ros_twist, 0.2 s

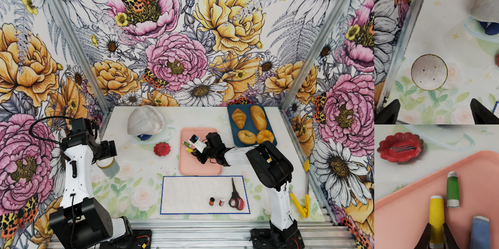R 406 20 17, 43 66 -61, 84 -54 0, 16. L 285 420 194, 38 13 -92, 34 -94 0, 92. Camera -131 53 886, 65 0 -76, 0 -100 -1

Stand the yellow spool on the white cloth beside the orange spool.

right_twist: {linear: {x: -0.004, y: -0.001, z: 0.065}, angular: {x: 0.01, y: -0.01, z: 0.00}}
right_gripper: {position: 0.013}
left_twist: {linear: {x: 0.000, y: 0.000, z: 0.000}, angular: {x: 0.00, y: 0.00, z: 0.00}}
left_gripper: {position: 0.093}
